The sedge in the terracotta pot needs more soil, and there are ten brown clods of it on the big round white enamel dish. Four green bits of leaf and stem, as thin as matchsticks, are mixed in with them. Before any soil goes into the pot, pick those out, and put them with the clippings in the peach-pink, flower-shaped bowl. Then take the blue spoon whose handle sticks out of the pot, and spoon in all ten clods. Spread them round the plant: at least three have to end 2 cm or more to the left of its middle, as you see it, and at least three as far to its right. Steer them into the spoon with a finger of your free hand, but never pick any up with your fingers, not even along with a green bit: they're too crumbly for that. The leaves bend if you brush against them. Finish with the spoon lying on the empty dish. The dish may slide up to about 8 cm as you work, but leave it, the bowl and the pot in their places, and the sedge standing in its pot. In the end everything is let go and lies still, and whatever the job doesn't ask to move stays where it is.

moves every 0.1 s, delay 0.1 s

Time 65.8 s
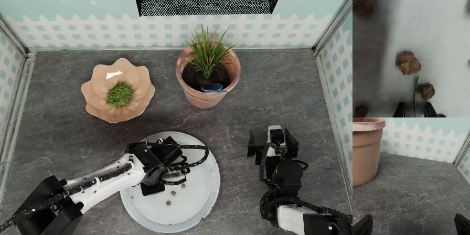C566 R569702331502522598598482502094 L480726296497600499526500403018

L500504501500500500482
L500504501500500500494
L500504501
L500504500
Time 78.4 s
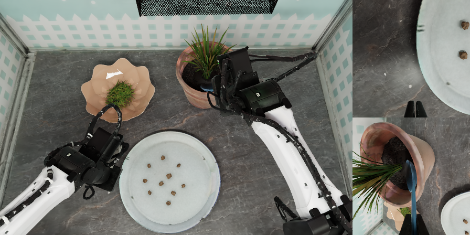C566 R529670347488582556522557421004 L449706296504599510594500465000

R501504503501499497500
R502496502
R502488501
R503476495503501500497
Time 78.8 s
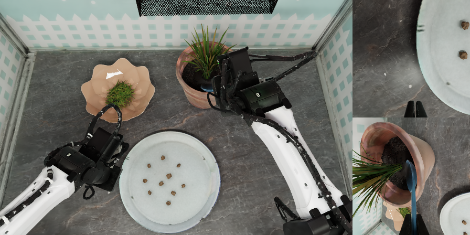C566 R529670348489582556524557421004 L449706296504599510594500465000

R505466488505502502497
R506460477507503504497
R507451469509503506497
R507448463511504508497
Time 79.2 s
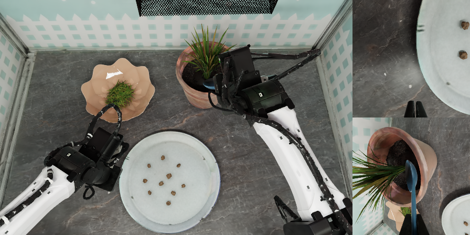C566 R531664346490579560523561424004 L449706296504599510594500465000

R507453461510504509497
R504470472506503507497
R501482484503502505497
R499491492501501503497
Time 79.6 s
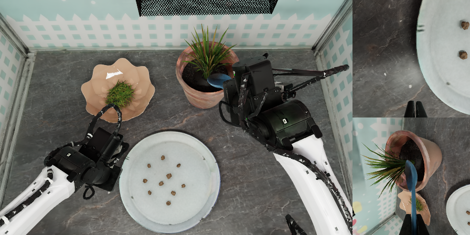C566 R533653338487572568517569430004 L449706296504599510594500465000

R499495494
R498495494
R498495494
R499495494
R500495495
